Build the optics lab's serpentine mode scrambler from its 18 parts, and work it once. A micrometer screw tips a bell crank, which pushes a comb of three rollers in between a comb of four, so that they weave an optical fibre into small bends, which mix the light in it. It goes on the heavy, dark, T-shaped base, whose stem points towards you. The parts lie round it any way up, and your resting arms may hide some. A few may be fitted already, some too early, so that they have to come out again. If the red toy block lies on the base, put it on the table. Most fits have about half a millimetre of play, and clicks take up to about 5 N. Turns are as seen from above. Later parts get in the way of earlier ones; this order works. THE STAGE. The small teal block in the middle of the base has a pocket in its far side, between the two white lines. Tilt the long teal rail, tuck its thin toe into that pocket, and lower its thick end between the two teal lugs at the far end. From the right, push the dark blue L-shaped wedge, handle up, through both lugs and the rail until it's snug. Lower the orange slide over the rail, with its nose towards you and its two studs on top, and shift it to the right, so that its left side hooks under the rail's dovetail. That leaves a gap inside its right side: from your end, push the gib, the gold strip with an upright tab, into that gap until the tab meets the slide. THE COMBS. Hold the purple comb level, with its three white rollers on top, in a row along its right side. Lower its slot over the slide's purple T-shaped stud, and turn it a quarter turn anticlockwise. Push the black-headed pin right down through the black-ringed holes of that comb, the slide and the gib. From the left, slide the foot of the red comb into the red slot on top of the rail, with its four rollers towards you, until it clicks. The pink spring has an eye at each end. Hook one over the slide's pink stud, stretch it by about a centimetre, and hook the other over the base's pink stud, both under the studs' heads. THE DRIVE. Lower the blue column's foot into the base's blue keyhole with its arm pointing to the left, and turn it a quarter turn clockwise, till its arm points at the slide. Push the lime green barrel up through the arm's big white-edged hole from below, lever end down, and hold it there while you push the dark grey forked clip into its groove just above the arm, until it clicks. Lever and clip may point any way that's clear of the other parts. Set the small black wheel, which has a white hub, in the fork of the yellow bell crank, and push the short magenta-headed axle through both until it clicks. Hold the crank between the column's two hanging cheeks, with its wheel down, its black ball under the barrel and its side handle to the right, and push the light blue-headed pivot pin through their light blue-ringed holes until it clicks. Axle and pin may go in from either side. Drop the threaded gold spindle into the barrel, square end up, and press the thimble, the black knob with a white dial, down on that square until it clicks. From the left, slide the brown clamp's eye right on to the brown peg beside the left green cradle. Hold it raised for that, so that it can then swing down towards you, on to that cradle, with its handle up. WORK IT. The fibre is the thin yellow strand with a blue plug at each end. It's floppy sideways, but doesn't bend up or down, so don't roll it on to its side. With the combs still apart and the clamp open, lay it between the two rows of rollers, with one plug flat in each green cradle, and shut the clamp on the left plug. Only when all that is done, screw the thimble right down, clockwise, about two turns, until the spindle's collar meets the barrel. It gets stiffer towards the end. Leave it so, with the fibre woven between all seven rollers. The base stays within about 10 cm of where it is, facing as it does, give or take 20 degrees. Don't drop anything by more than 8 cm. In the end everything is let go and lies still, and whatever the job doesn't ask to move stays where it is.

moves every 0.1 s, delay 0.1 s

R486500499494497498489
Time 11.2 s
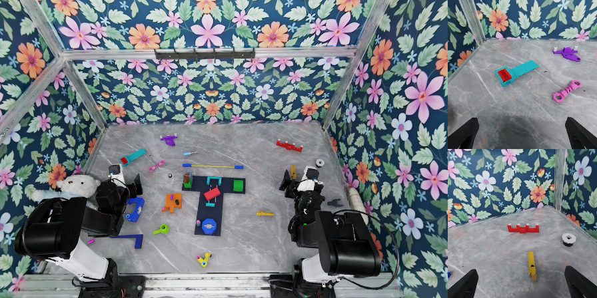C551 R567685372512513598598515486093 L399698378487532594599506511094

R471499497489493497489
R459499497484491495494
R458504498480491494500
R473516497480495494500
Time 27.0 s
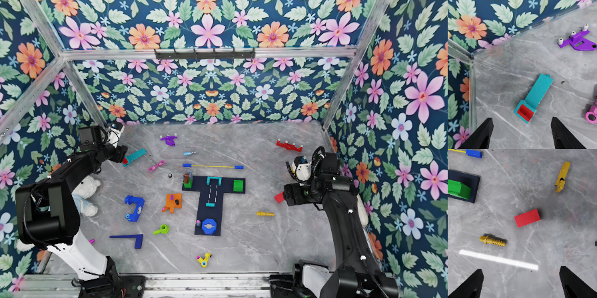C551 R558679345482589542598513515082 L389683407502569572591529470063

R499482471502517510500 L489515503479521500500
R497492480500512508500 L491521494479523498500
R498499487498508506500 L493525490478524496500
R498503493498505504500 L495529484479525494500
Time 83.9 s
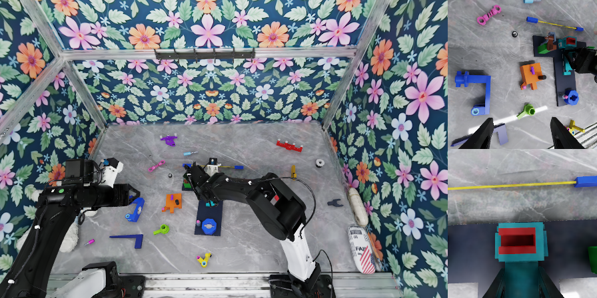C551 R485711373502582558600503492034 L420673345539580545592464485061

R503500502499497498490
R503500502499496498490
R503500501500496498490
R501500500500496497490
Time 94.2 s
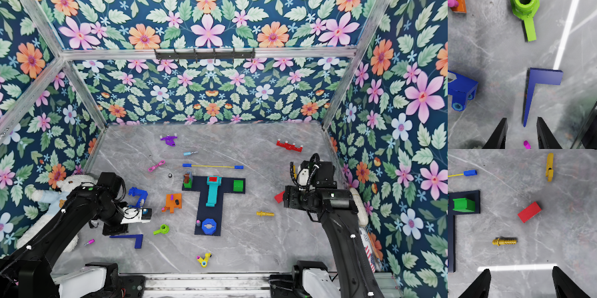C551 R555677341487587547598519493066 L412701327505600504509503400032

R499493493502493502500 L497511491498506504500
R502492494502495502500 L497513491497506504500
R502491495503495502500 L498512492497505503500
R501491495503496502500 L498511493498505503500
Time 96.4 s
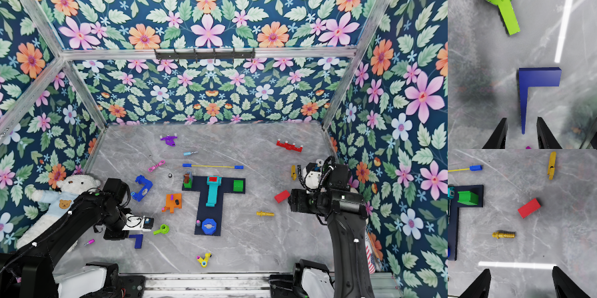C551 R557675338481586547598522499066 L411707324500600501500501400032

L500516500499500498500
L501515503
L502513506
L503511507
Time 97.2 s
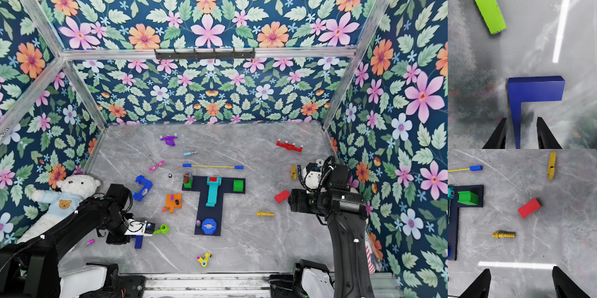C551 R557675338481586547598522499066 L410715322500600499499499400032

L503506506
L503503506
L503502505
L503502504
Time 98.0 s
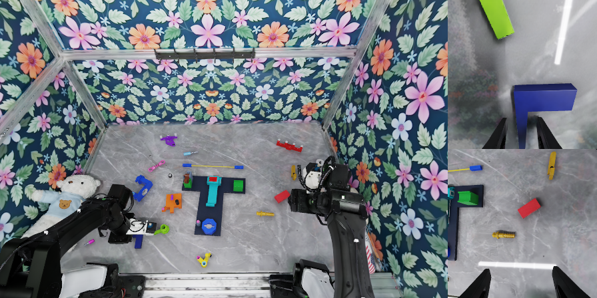C551 R557675338481586547598522499066 L411716324502600500499500400032

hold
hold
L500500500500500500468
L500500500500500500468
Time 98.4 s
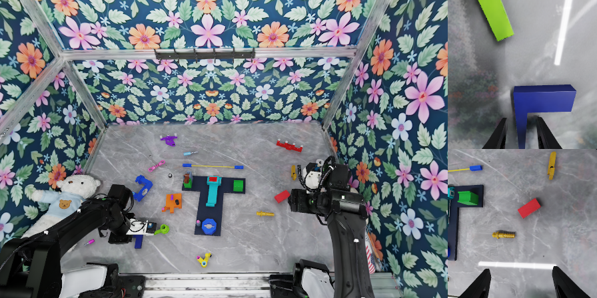C551 R557675338481586547598522499066 L411716324502600500499500400012

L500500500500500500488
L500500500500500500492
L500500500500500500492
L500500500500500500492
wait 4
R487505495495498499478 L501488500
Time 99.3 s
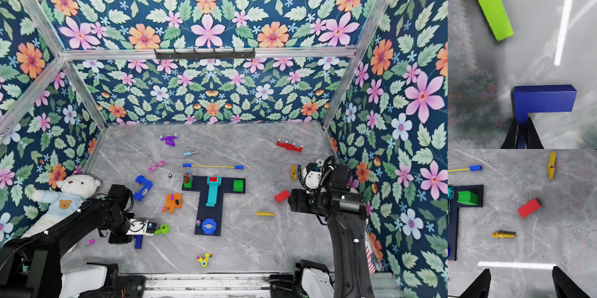C551 R557675338482586547598521499066 L411716324502600500499500400009

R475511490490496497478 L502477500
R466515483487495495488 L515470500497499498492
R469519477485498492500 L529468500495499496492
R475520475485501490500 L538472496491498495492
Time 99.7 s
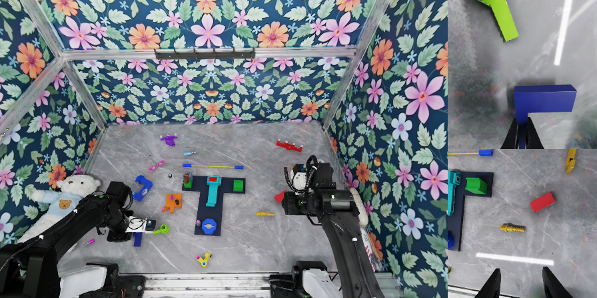C551 R546677335480590538598518509044 L414709325503600501498501400009

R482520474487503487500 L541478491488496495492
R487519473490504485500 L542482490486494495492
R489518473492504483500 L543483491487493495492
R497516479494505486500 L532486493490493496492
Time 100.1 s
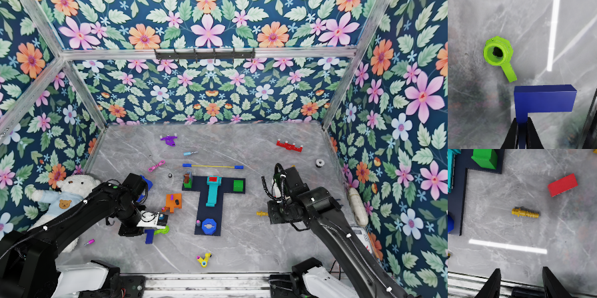C551 R536680327487595530599508515044 L428704324509599490497490401009

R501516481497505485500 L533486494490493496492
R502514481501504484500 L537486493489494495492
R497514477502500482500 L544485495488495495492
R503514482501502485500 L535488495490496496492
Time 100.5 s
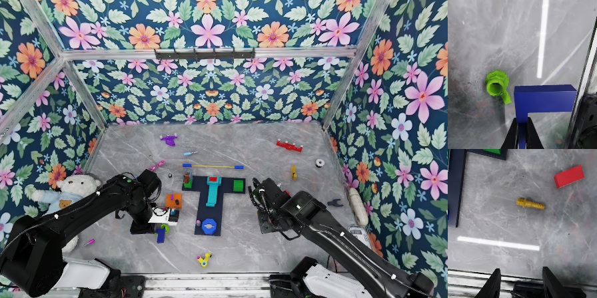C551 R530682321496595531598498519044 L439701323513597481500481402009

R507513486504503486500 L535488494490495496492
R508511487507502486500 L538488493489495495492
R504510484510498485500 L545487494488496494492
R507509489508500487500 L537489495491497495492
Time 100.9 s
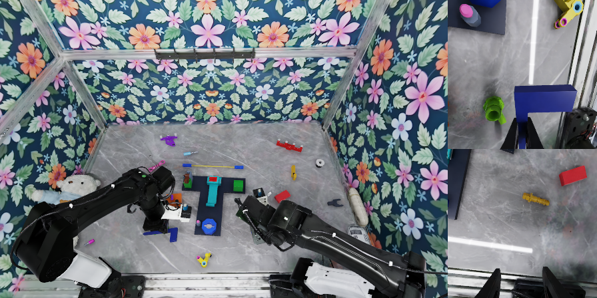C551 R527683316501593537597490524044 L451698323518595473501472404009

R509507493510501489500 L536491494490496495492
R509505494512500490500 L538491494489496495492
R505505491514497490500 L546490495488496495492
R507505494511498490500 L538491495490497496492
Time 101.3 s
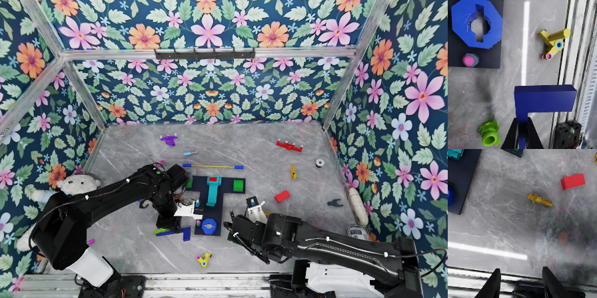C551 R524683312502589545595484528044 L462697322523591465502464407009

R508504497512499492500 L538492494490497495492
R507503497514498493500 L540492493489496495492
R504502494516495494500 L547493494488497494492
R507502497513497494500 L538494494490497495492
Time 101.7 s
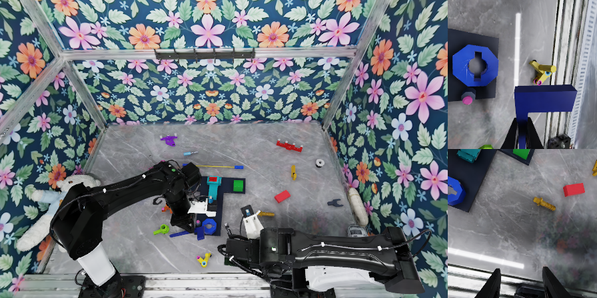C551 R521683308499584554593481532044 L474696321528586458502456410009

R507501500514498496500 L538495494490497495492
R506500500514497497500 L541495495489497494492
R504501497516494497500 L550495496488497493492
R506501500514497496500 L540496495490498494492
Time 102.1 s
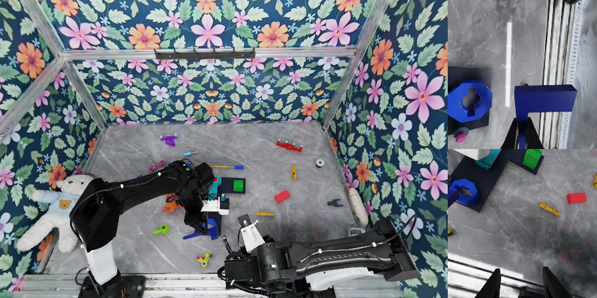C551 R518682305492579561591481537044 L485696321533581451502447415009

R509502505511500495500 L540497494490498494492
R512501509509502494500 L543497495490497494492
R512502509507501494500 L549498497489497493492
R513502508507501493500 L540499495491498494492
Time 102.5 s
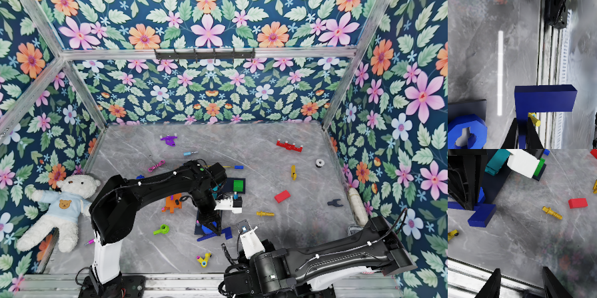C551 R517682304490576564591481536044 L497696320537575445501440420009

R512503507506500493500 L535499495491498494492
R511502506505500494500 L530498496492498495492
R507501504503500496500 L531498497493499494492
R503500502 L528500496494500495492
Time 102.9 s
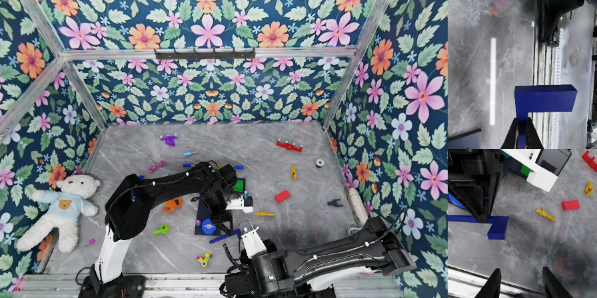C551 R520683306495574567590475535044 L505697319541569440501434424009

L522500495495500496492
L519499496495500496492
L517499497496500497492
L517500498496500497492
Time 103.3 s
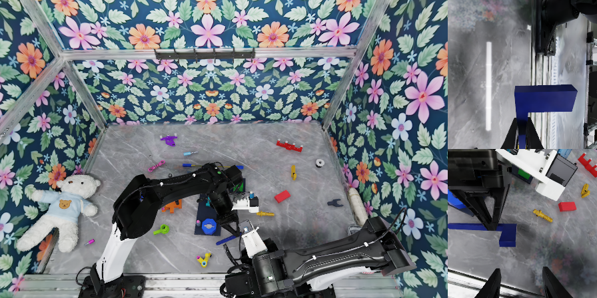C551 R520683306495573568590474534044 L510698319543566438500432427009

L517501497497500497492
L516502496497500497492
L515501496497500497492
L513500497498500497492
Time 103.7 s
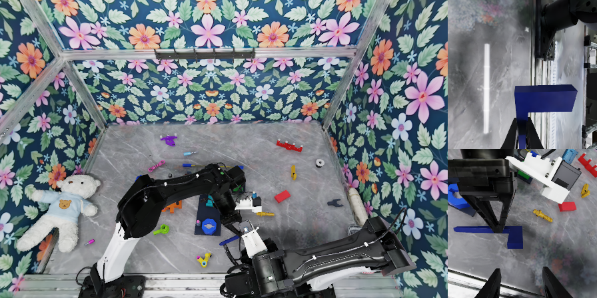C551 R520683306495573568590474534044 L512699319543564437500430428009

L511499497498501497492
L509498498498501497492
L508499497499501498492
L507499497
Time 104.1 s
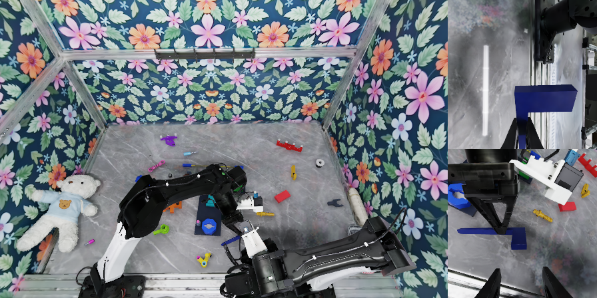C551 R520683306495573568590474534044 L513699319544564437500430429009

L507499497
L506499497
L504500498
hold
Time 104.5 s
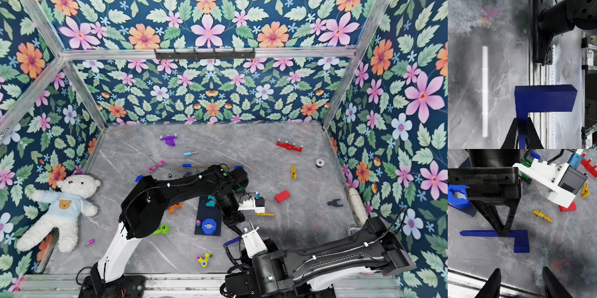C551 R520683306495573568590474534044 L515699318544563436498429429009

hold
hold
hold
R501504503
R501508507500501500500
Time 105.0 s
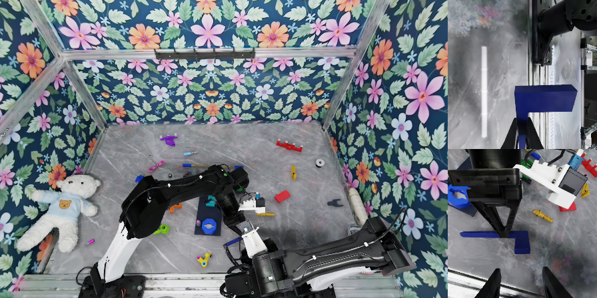C551 R520683306495573568590474534044 L515699318544563436498429430009

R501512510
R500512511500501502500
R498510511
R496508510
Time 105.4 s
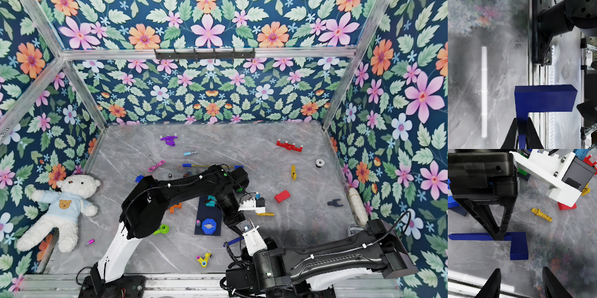C551 R522688309498573568590472533044 L515699318544563436498429430009

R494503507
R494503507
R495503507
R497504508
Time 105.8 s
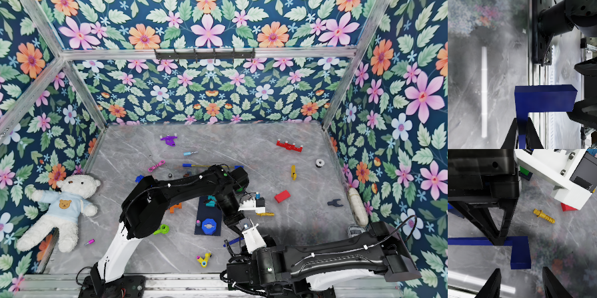C551 R522690311497574568590473533044 L515699318544563436498429430009

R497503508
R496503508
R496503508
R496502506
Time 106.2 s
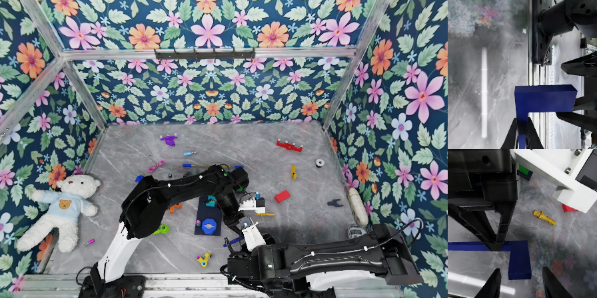C551 R522692313497574568590473533044 L515699318544563436498429430009

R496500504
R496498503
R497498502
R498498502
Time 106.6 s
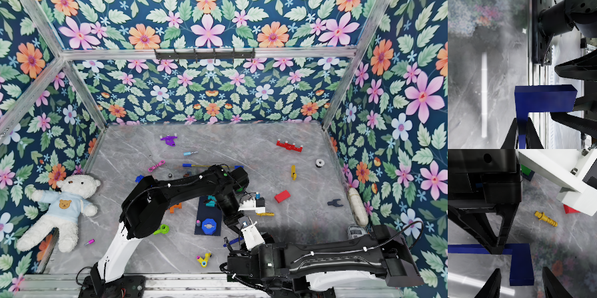C551 R521692314496574568590473534044 L515699318544563436498429430009

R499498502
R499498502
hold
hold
